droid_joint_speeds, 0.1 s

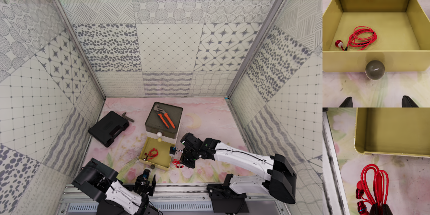R joints 53 74 50 -46 -14 -20, 131 -60 107, -1 40 -92, 97 -23 -11, 8. L joints -116 86 26 -47 -62 -109, 73 124 56, 84 -26 -48, -29 -96 0, 55. Camera -101 57 878, 64 0 -77, -1 -100 0

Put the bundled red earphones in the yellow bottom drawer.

[0.22, 0.58, 0.45, 0.16, 0.09, 0.20, 1.00, 0.00, 0.00, 0.00, 0.00, 0.00, 0.00, 0.40]
